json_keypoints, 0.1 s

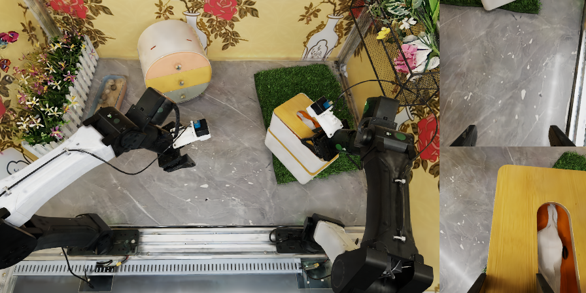R 248 -286 222, 52 43 -74, 63 -78 0, 45. L 203 48 214, 12 -55 -83, -98 -21 0, 64. Camera -103 -20 846, 46 -2 -89, -1 -100 2
{"right": {"points": [185.3, -337.7, 310.2, 227.6, -261.1, 221.9, 268.7, -311.5, 221.8]}, "left": {"points": [188.6, 114.0, 313.5, 161.7, 39.6, 214.0, 243.7, 57.1, 214.1]}}

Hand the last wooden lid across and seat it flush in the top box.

{"right": {"points": [185.1, -337.5, 311.2, 232.1, -265.6, 223.4, 265.5, -306.2, 223.7]}, "left": {"points": [188.4, 114.2, 313.4, 161.5, 39.7, 213.9, 243.6, 57.3, 214.0]}}
